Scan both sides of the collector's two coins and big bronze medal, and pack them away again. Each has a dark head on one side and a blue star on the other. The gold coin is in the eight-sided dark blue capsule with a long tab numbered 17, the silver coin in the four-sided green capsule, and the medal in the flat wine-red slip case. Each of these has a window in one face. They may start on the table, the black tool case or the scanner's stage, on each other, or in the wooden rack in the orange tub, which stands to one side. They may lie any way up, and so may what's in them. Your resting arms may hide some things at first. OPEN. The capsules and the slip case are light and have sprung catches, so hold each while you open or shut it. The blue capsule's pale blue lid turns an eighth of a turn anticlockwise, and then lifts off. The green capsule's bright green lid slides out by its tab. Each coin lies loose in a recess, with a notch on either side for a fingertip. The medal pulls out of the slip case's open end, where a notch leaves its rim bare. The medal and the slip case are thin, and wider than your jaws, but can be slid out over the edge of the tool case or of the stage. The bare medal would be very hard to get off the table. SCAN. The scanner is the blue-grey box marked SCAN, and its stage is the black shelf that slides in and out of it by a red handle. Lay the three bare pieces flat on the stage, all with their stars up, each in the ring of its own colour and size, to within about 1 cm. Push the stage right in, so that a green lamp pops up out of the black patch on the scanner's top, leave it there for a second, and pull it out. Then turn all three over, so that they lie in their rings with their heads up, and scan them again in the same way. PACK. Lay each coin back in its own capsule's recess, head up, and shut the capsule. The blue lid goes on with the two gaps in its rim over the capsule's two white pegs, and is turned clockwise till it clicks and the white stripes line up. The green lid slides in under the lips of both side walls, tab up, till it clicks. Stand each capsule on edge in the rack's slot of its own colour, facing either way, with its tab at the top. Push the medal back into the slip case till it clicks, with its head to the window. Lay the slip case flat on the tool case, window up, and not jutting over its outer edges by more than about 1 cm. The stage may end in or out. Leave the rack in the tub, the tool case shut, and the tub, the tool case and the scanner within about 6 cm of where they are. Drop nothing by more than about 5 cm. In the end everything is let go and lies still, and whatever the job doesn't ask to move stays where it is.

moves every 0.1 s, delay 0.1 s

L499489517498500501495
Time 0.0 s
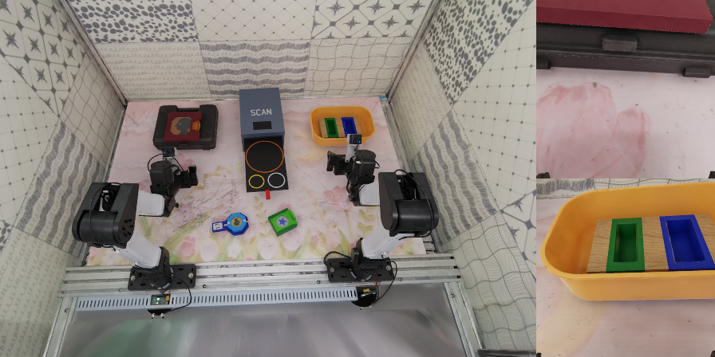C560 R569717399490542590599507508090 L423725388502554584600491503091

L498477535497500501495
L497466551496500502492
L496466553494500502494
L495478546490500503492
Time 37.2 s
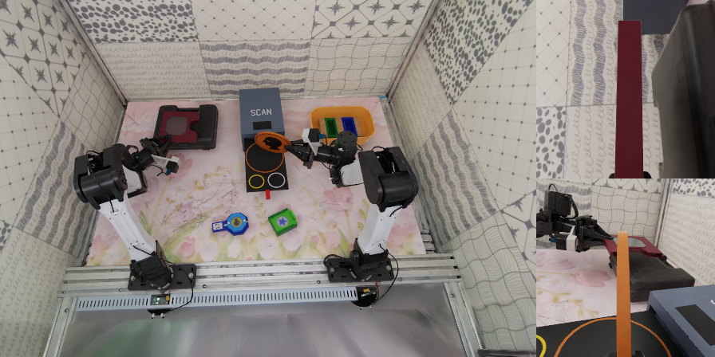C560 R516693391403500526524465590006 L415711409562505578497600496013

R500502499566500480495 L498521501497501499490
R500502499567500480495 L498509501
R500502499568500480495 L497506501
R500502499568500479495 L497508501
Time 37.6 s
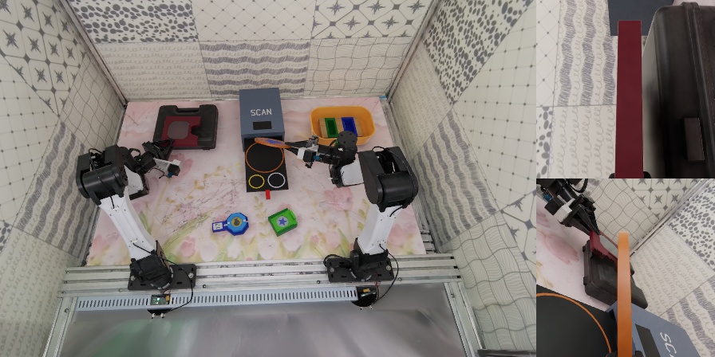C560 R516693390403500526515418556006 L415713409562505578497600496013

R500503499568500479495 L497509501
R493503500545504479495 L498509501
R487504500522508479495 L499507500
R484504501504512480495 L500503500
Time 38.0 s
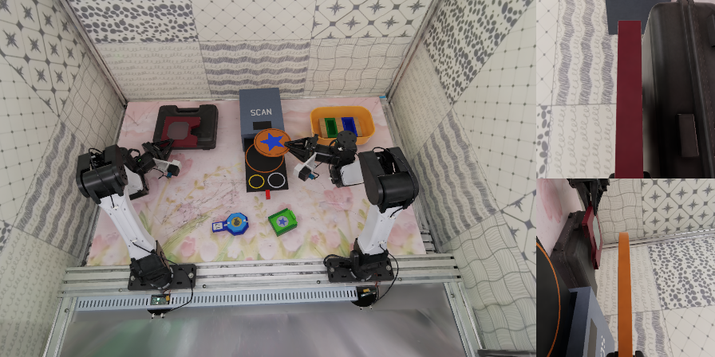C560 R514691390404502529499400505006 L415715409562506578497600495013

R485510503493516480495
R489520507486519479495
R491527509481521479495
R493527508480521479495
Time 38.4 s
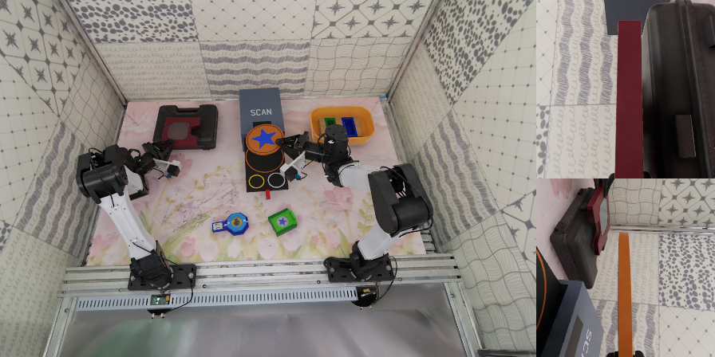C560 R507688389411519541482402506006 L415714409562505578497600495013

R494523507481521479495
R496521506483521480495
R498519505483521480495
R502521504487517485495
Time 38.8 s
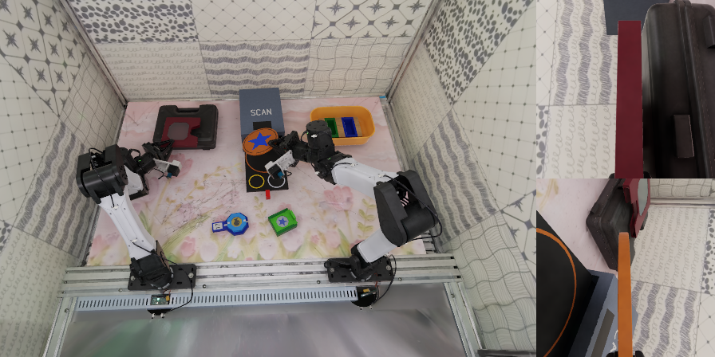C560 R502690390425541552465409522006 L415715409562506578497600495013

R506522504490512491495
R508523503492508496495
R504521503494506499495
R500521502495504500495
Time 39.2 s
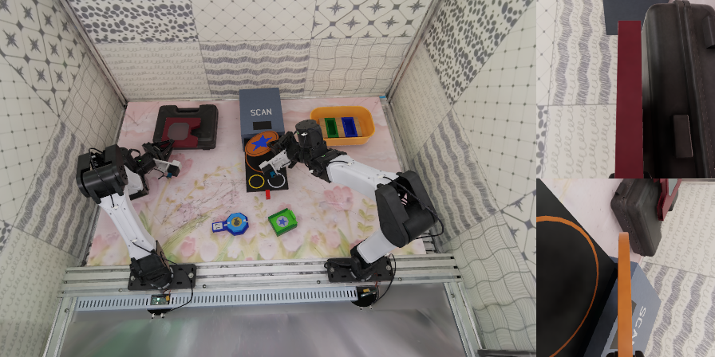C560 R503693391434549557459413529006 L415715409562506578498600494013

R499523501495502500495
R497523500495501501495
R497520500495501501495
R497516500496501502495
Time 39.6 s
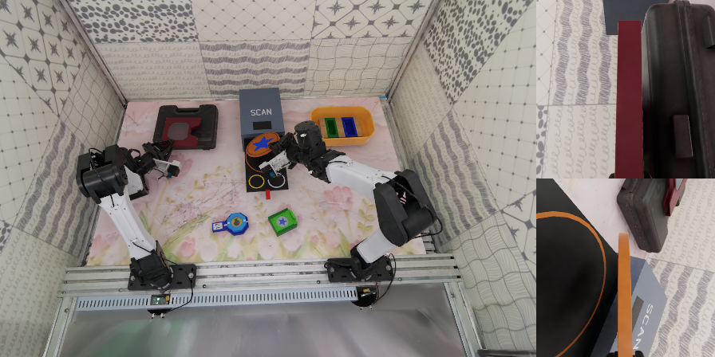C560 R503695391435551557459414530006 L415715409562506578498600494013

R497514500496501502495
R497514500496501502495
R498514500496501502495
R498513499496500501495
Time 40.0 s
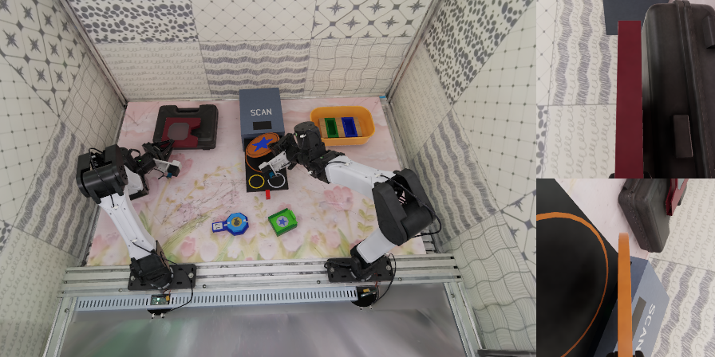C560 R503697391435551557459414531006 L415715409562506578498600494013

R499508499
R498502500
R498498500
R499498500
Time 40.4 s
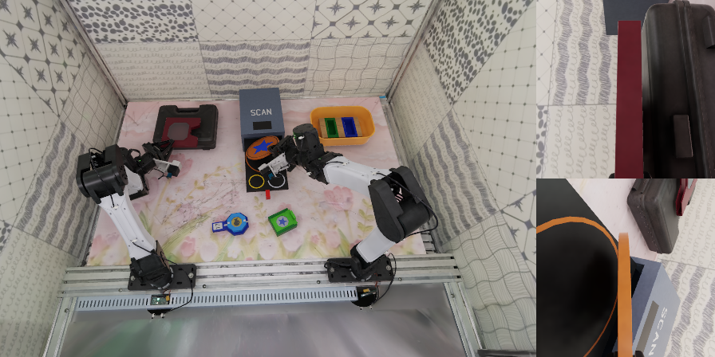C560 R503699391436552556460415534006 L415715409562506578498600494013

R499499499
hold
hold
hold
